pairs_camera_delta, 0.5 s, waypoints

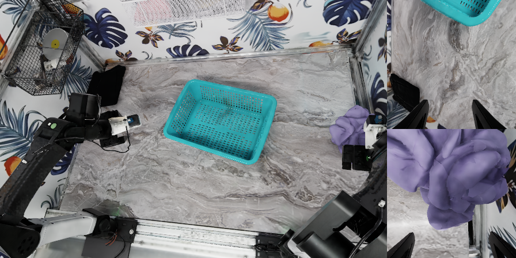R 491 89 682, 32 15 94, 94 5 -33, 93. L -236 -2 805, 36 -3 93, 25 97 -7, 54. Camera 843, -24 -42 -88

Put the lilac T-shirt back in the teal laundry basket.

R: position x=+16 y=+3 z=+38 rotation rx=+1.6 ry=+0.5 rz=+1.7 grip=+1 | L: position x=+0 y=+0 z=+0 rotation rx=+0.1 ry=+0.2 rz=+0.5 grip=+1
